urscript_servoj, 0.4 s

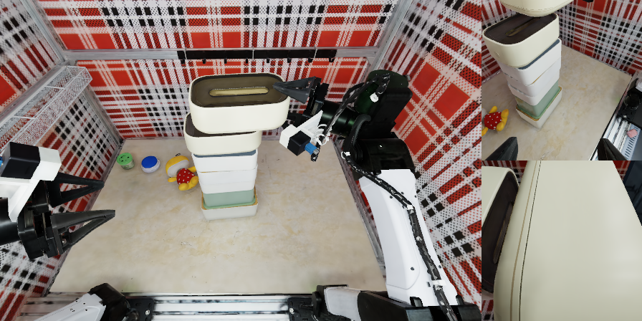R joints 2 79 96 -16 -63 -90, 329 -145 529, 43 90 2, -3 -1 100, 70. L joints -28 59 116 -84 24 12, 118 166 493, 53 -74 -41, -81 -58 -1, 62. Camera -53 -65 795, 64 0 -77, -1 -100 -1
servoj([0.0390, 1.3782, 1.6781, -0.2791, -1.0981, -1.5647]) # right
rq_move(67) # right
servoj([-0.4802, 1.0215, 2.0191, -1.4636, 0.4216, 0.2101]) # left
rq_move(89) # left

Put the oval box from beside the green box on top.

servoj([0.0459, 1.4866, 1.6784, -0.1904, -1.0909, -1.5627]) # right
rq_move(80) # right
servoj([-0.4802, 1.0207, 2.0192, -1.4636, 0.4216, 0.2101]) # left
rq_move(87) # left
